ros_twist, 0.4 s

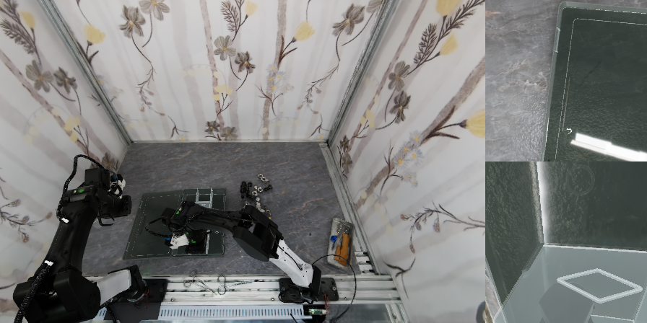R 134 90 39, -15 -6 -99, 99 1 -15, 15. L 238 365 162, 32 5 -95, 16 -99 0, 20. Camera -130 -74 887, 64 0 -77, -1 -100 0

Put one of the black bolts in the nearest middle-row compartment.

right_twist: {linear: {x: 0.000, y: 0.001, z: 0.003}, angular: {x: 0.01, y: 0.00, z: 0.00}}
right_gripper: {position: 0.028}
left_twist: {linear: {x: 0.000, y: 0.000, z: 0.000}, angular: {x: 0.00, y: 0.00, z: 0.00}}
left_gripper: {position: 0.020}
